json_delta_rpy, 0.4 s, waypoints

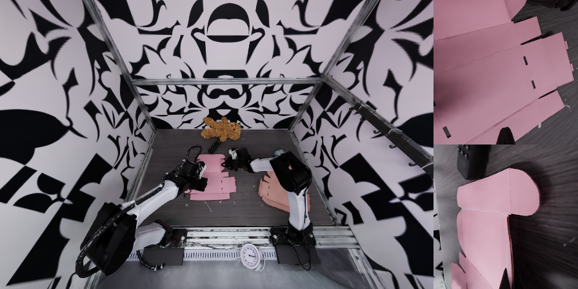R 402 13 17, 28 74 -61, 0 -64 -77, 1. L 242 121 82, 27 -48 -83, -33 -86 39, 0. Camera -48 65 802, 62 -1 -78, -1 -100 0

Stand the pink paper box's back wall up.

{"right": {"position": {"x": -0.2, "y": 5.4, "z": 9.3}, "rotation": {"roll": 1.2, "pitch": -1.3, "yaw": 1.4}, "grip": 0.00}, "left": {"position": {"x": 0.6, "y": -0.8, "z": 0.7}, "rotation": {"roll": -0.3, "pitch": -0.2, "yaw": -0.2}}}
